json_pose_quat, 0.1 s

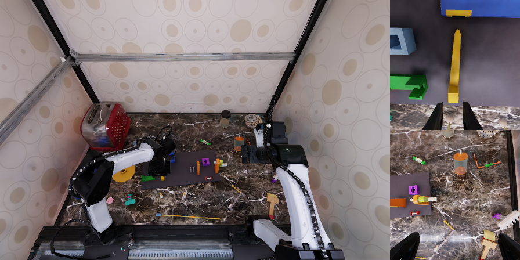R 250 -309 267, 52 0 -86, 0 -100 0, 95. L 257 107 57, -2 1 -100, 11 -99 -1, 25. Camera -127 -56 885, 64 -1 -77, -1 -100 0
{"right": {"position": [0.250, -0.309, 0.267], "rotation": [0.001, -0.963, 0.002, -0.269], "gripper": 0.095}, "left": {"position": [0.257, 0.107, 0.057], "rotation": [0.003, -0.998, -0.057, 0.011], "gripper": 0.025}}

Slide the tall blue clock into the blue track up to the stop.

{"left": {"position": [0.260, 0.106, 0.067], "rotation": [0.000, -0.998, -0.057, -0.001]}}
